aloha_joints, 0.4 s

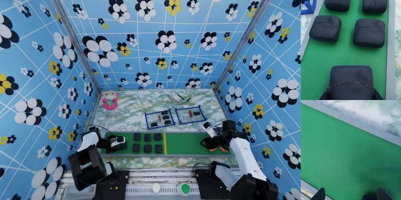R joints -17 56 37 -61 -23 -38, 180 -294 96, 27 32 -91, 40 -89 -19, 66. L joints 27 76 34 -60 43 114, 176 265 70, 16 -67 -72, -98 -16 -8, 52. Camera -112 64 893, 63 0 -77, -1 -100 -1
[0.477, 1.319, 0.598, -1.049, 0.752, 1.989, 0.57, -0.300, 0.978, 0.646, -1.061, -0.395, -0.669, 0.72]

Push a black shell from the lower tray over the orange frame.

[0.477, 1.352, 0.544, -1.049, 0.753, 1.983, 0.41, -0.406, 0.910, 0.567, -1.040, -0.293, -0.799, 0.72]
